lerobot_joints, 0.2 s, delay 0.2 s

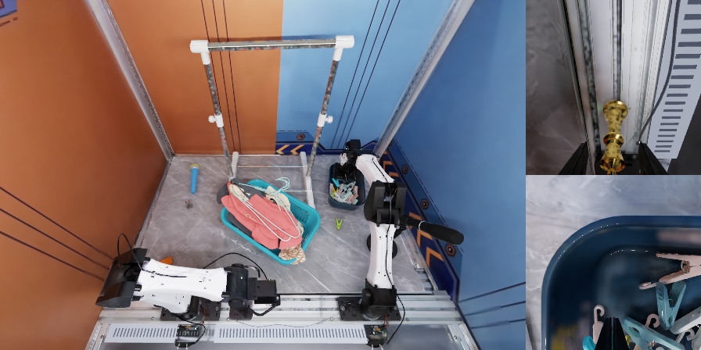R joints -3 140 123 -55 -7 9, 552 -312 51, 33 10 -94, -16 -98 -15, 3. L joints -89 72 45 -63 0 2, 4 122 66, 0 0 -100, -100 1 0, 44. Camera -127 57 878, 64 0 -76, 0 -100 0
{"right_j1.pos": -2.7, "right_j2.pos": 139.8, "right_j3.pos": 123.5, "right_j4.pos": -54.9, "right_j5.pos": -6.8, "right_j6.pos": 9.0, "right_grip.pos": 3, "left_j1.pos": -89.1, "left_j2.pos": 71.9, "left_j3.pos": 44.6, "left_j4.pos": -62.9, "left_j5.pos": -0.2, "left_j6.pos": 1.8, "left_grip.pos": 47}

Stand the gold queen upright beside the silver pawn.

{"right_j1.pos": -2.6, "right_j2.pos": 137.1, "right_j3.pos": 124.7, "right_j4.pos": -54.2, "right_j5.pos": -7.3, "right_j6.pos": 8.6, "right_grip.pos": 0, "left_j1.pos": -89.1, "left_j2.pos": 71.9, "left_j3.pos": 44.6, "left_j4.pos": -62.9, "left_j5.pos": -0.2, "left_j6.pos": 1.8, "left_grip.pos": 46}
